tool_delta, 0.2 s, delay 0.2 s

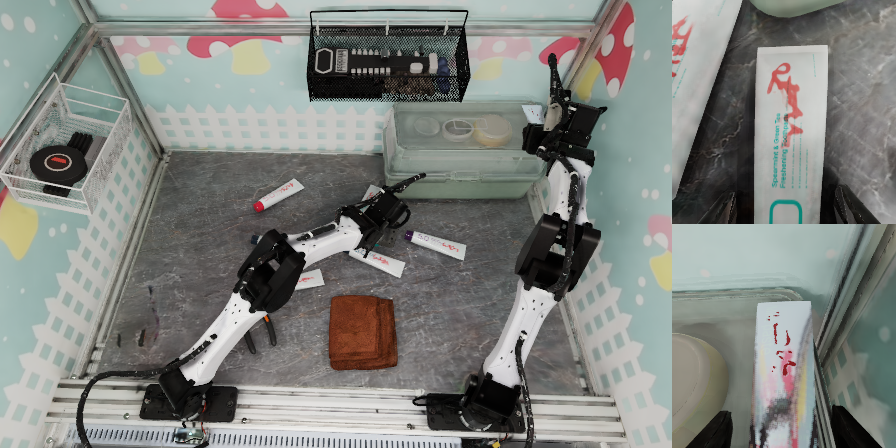R 517 745 784, 8 48 87, 100 -2 -9, 61. L 122 956 625, 21 80 56, 94 0 -34, 53. Camera 970, 0 83 56, 100 0 0

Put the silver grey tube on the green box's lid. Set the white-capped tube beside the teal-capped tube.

R524494478502504498499 L518500473499502499501
